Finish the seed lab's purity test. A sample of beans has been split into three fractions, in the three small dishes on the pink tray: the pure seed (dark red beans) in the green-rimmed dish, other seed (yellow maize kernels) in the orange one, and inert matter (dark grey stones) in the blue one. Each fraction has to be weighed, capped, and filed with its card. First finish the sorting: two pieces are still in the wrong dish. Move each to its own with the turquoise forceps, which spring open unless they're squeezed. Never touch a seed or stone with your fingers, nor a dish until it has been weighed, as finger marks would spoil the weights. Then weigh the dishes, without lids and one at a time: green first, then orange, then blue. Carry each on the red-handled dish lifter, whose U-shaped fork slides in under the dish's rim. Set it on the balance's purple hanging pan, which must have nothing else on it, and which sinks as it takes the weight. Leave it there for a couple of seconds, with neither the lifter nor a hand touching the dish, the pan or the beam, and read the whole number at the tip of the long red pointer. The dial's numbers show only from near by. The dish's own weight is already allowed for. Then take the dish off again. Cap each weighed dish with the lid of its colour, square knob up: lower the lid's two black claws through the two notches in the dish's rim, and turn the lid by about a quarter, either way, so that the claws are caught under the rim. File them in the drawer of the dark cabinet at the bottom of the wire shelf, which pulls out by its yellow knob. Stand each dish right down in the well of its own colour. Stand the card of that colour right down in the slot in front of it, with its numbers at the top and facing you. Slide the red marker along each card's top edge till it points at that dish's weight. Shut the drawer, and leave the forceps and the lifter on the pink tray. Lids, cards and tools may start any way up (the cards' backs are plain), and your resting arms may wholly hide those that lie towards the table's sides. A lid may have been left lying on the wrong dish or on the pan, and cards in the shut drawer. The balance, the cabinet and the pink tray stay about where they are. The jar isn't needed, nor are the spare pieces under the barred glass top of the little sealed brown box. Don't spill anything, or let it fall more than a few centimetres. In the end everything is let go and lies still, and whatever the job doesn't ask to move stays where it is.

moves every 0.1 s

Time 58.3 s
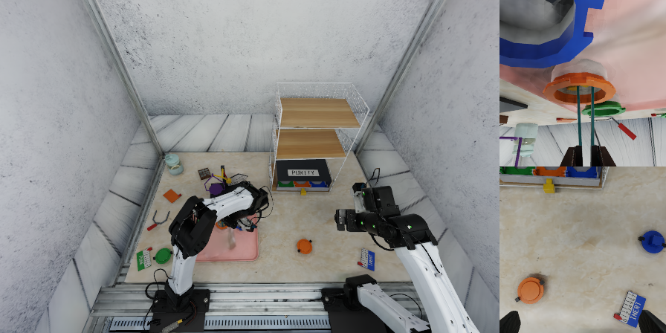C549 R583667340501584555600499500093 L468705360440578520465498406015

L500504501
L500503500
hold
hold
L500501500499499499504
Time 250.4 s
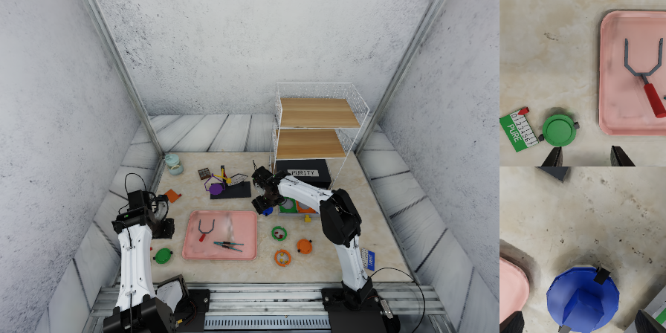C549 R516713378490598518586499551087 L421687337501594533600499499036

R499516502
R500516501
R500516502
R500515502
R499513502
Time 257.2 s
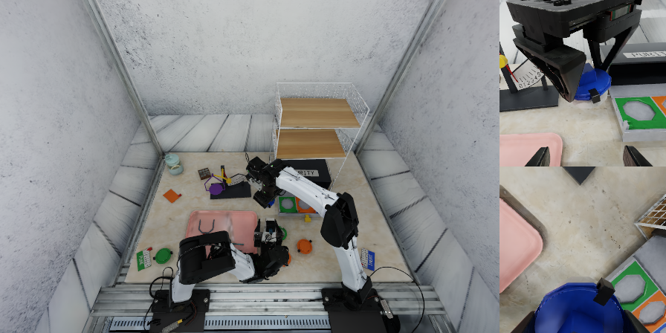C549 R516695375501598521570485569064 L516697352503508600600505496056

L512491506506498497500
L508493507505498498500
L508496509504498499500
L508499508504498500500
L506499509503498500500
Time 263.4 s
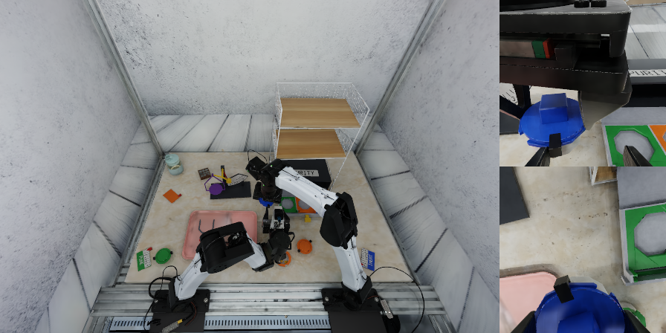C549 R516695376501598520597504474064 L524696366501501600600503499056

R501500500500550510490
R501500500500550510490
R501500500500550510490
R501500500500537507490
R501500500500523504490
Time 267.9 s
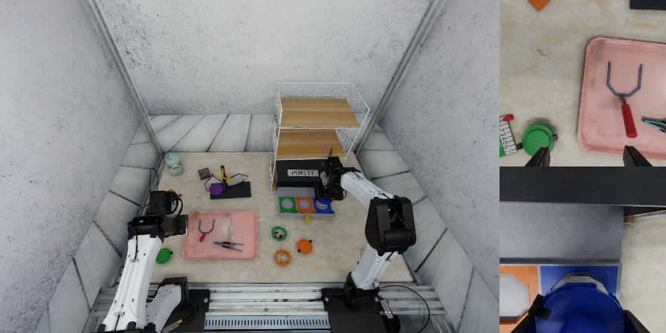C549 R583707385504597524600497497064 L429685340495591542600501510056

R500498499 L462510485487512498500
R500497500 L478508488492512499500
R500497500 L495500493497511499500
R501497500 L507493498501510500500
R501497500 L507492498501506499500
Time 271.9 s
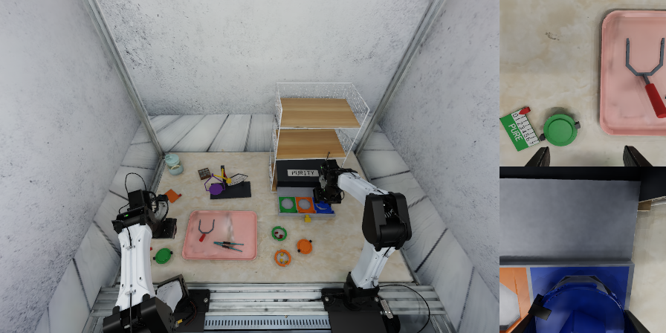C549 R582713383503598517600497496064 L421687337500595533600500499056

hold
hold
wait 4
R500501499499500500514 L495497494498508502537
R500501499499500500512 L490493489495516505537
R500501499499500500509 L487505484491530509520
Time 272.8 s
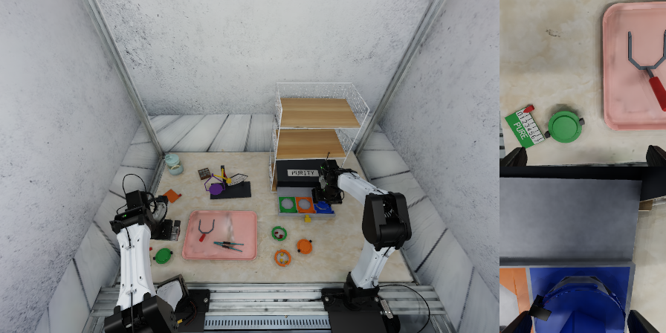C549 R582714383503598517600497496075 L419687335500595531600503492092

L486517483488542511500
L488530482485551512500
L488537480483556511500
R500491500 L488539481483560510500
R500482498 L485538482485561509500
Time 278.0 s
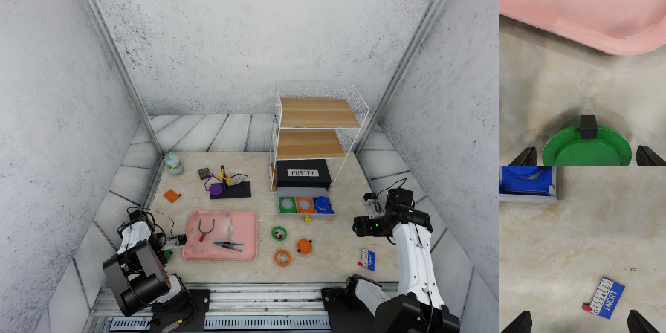C549 R604686338501594533600499499075 L409720325501600498532498405075

L500500500500500500490
L500500500500500500490
L500500500500500500490
L500500500500500500490
L500500500500500500490
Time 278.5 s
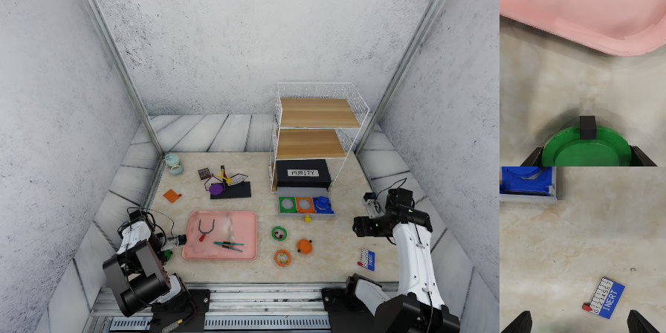C549 R604686338501594533600499499075 L409720325501600498532498405061

L500500500500500500490
L500500500500500500495
L500500500500500500495
L500500500500500500495
L500500500500500500505
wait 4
R482486501500493504493 L500495500
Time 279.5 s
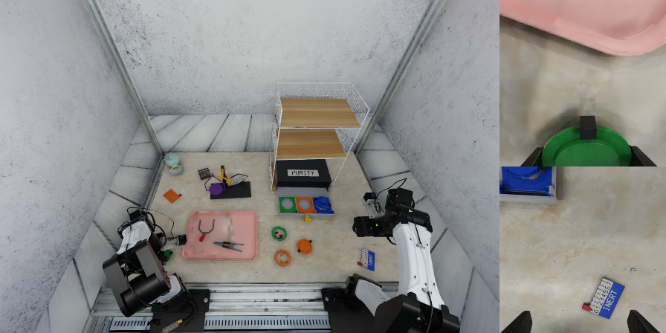C549 R603686338501594533600499500074 L409720325501600498532498405061

R465471501500487508493 L500490500
R443470502502476516490 L509474502504501500500
R429481498501469522493 L517458505509503500500
R419495494502462528500 L536450511520507498500
R415498494505456531500 L554453513528510494500
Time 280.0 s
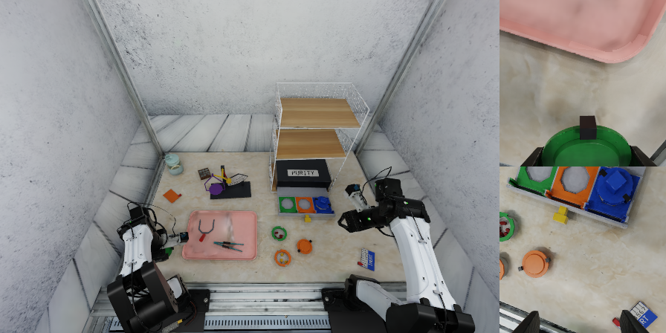C549 R582677341471590534592517535063 L414709328498599513525513404061

R415496496513454534500 L569461512534516488500
R414497498517453536500 L575469511536520483500
R421495500521458536500 L578473513539526478500
R429492502524463535500 L579471517542532475500
R442490503523471531500 L576469520541536473500
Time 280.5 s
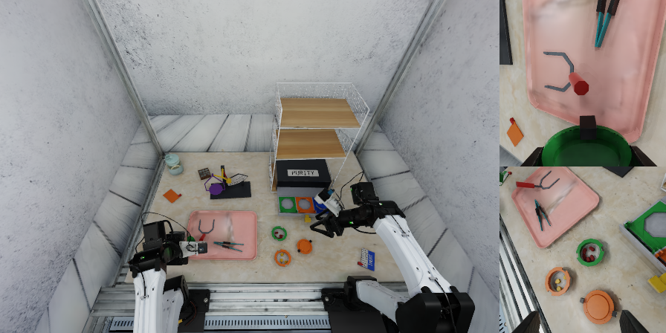C549 R553678340426564520551535578063 L441699331525580555503556417061

R450488504522476528500 L573464521541539473500
R459488504519481524500 L564462520538538476500
R464490503517484521500 L558460518536536479500
R469491502514488518500 L549460515532532483500
R472493501512489517500 L543461513530529485500
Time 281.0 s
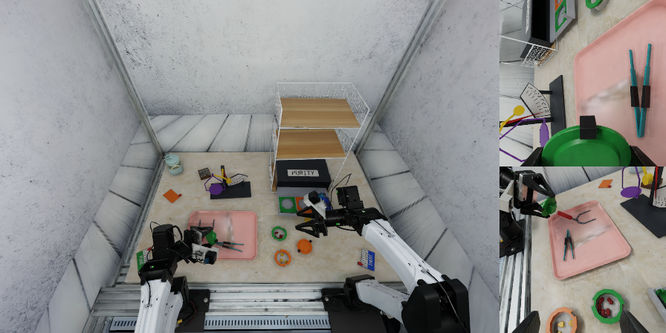C549 R539676341409540513525525593063 L462694336566547558491582444061

R475493501510491515500 L537465511525525486500
R477494501510492514500 L533469509522523487500
R478494500509493513500 L530469508521521488500
R480495500508493512500 L528469507520520489500
R481495500508494511500 L527470505519519490500
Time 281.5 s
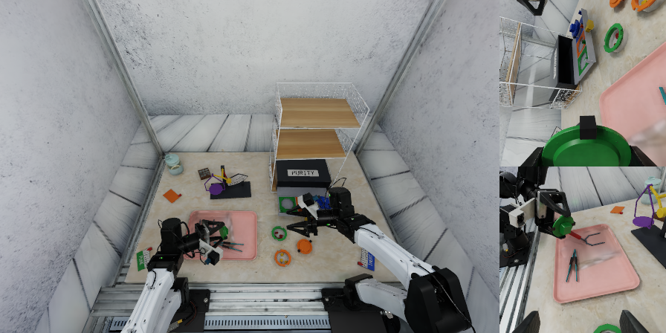C549 R531675342404526509514518597063 L474689339585528545490592461061

R481495500507494511500 L526471504519518491500
R481496499507495510500 L526472503518518491500
R481496499507495510500 L525473503517517491500
R481495498508496510500 L525473503517517491500
R482495498508496510500 L526472503517517491500
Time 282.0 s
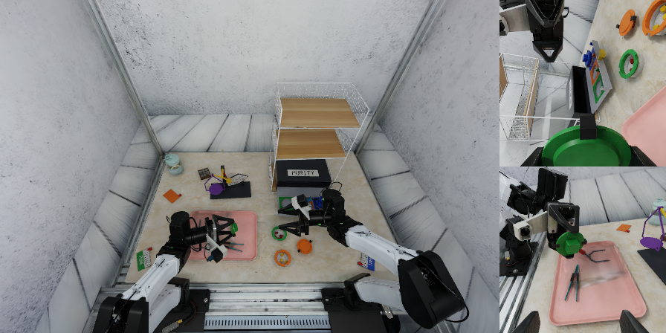C549 R523675342401516504506512599063 L483686340594517529491596474061

R481495499508496509500 L528470503518518491500
R480495500508497509500 L530468504519519491500
R475495500508498509500 L539460507522521490500
R470496500508499509500 L547456509524523489500
R479496500507500507500 L535462506519517491500
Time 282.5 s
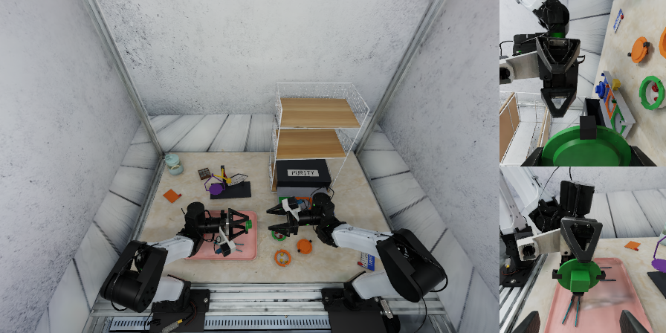C549 R513676342400507498498505600063 L498682343600507505494599488061

R490494502505502505500 L518470503515509493500
R499492503505503504500 L504478499510504495500
R500495502503503503500 L502484499506502496500
R501497501502502502500 L501486500505502497500
L501488501504501497500
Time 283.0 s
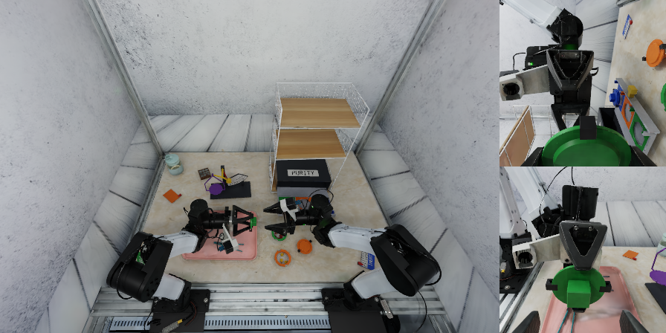C549 R511673342400503499499500600063 L501678343600503501497600496061

R501502500 L501490501503501498500
R501503499 L501492502
R501503499 L501495502
R501502500
hold
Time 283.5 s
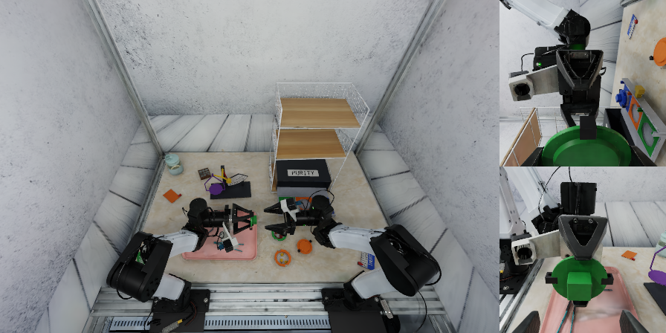C549 R511674342400503500500500600063 L501675343600501500499600499061

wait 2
R493502502498500501500
R486504504497501503500
R481503504498501503500
R481498503
R484490503502501503500
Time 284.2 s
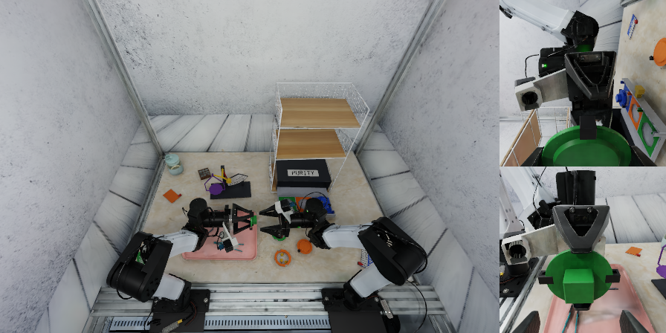C549 R507678342400502499500506600063 L501675343600501500499600499061

R488488505503501503500
R489490504503501502500
R490493503
R489494501
R488494501
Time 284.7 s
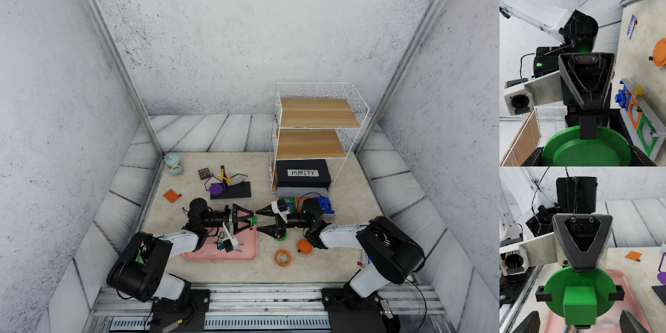C549 R503676342400501500500504600063 L501675343600501500499600498061

R488494501
R491494502
R494495504
R496495504
R496495504
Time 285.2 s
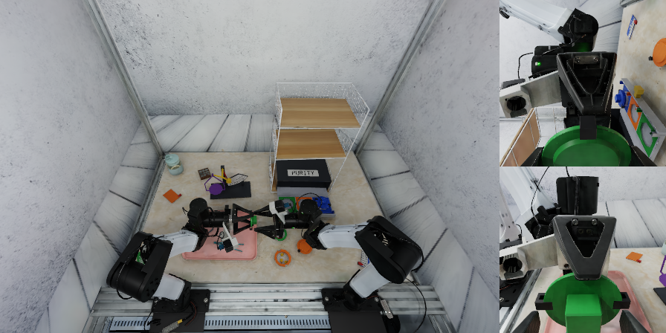C549 R502676341400501500501504600063 L501675343600501500499600498061

R496495503502500501494
R496495503502500501494
R497496502501500501488
R498497501501500500488
R499499500501500500489
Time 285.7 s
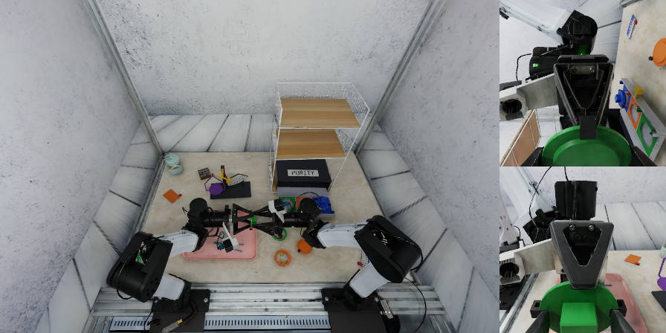C549 R501675342400500501501503600046 L501675343600501500499600498061

R500500500500500500495
hold
hold
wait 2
R500501500500500500494
R500501500500500500494
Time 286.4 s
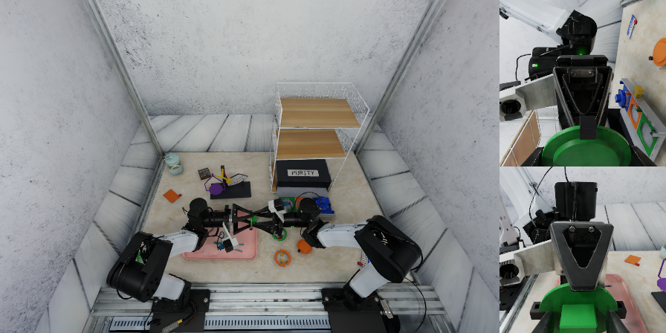C549 R501675342400500501501503600039 L501675343600501500499600498061

R500501500500500500488
R500500500500500500488
R500500500500500500488
R500500500500500500488
R500500500500500500488
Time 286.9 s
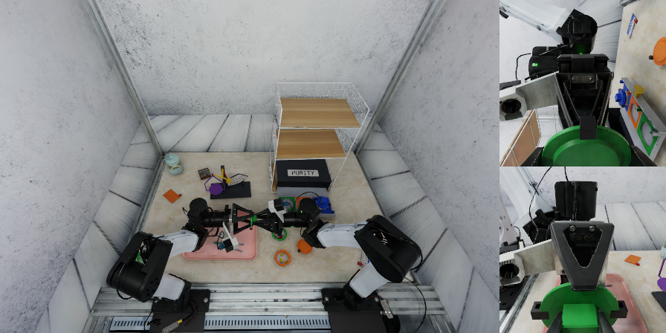C549 R501675342400500501501503600024 L501675343600501500499600498061

R500500500500500500488
R500500500500500500494
R500500500500500500494
R500500500500500500494
R500500500500500500504
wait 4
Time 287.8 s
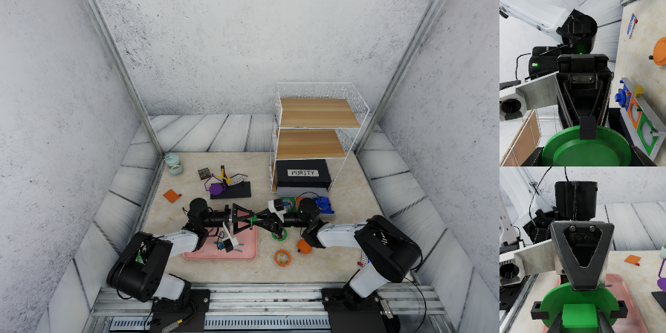C549 R501675342400500501501503600024 L501675343600501500499600498061

L500500499500500500524
L500500499500500500524
L500500499500500500515
hold
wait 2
L491500498
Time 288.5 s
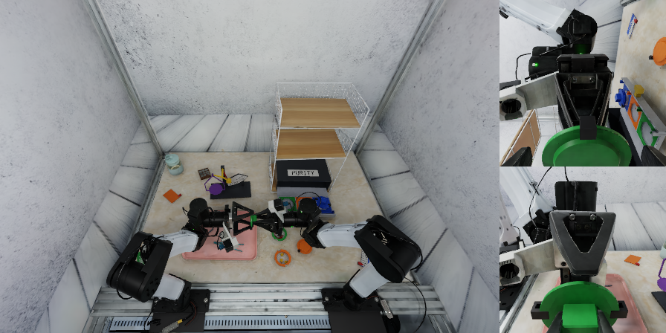C549 R501675342400500501501503600024 L501675343600501500499600499084

L485500496
L482501494
L487506493
L489508494497502501500
L490509496496502501500
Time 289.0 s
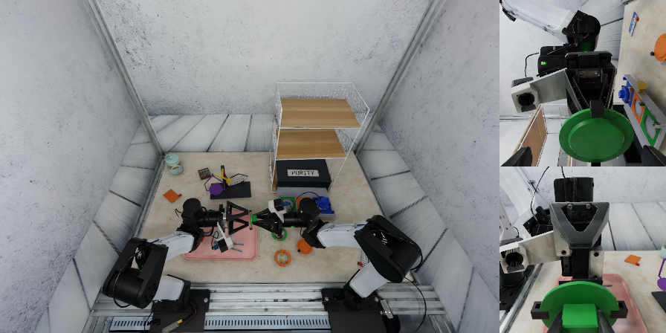C549 R501675342400500501501503600024 L496673343600500501500600502084

L489508497497501501500
L490508496497502501500
L490508496497502501500
L490507497497502501500
L492507497496501501500
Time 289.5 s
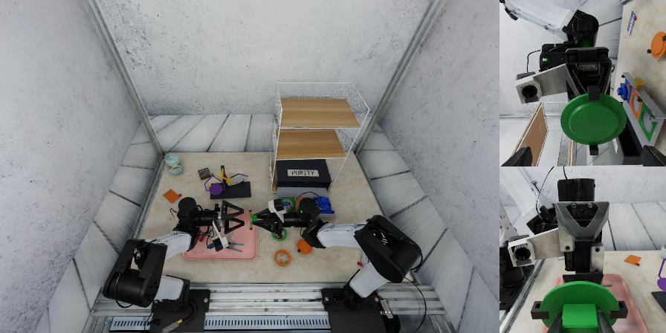C549 R501675342400500501501503600024 L492674344600500501500600502084

L495507496496501501500
L498506496497501500500
L499506496497501500500
L499506497497501500500
L499508497495500501500
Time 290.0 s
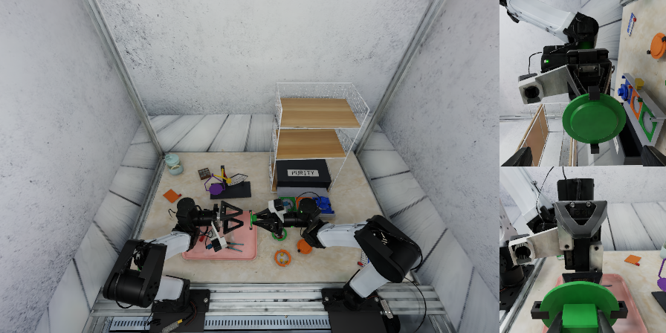C549 R501675342400500501501503600024 L491673343600500500500600502084

L499507498495500501500
L499506499496500501500
L499503500
hold
hold
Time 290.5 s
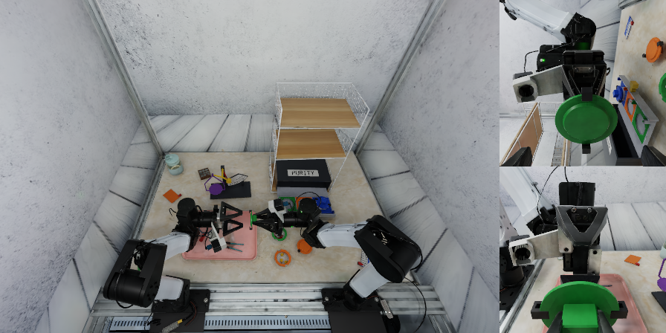C549 R501675342400500501501503600024 L491675343600501500499600498084

hold
hold
hold
hold
R503492500500500498500 L487499500496496500500
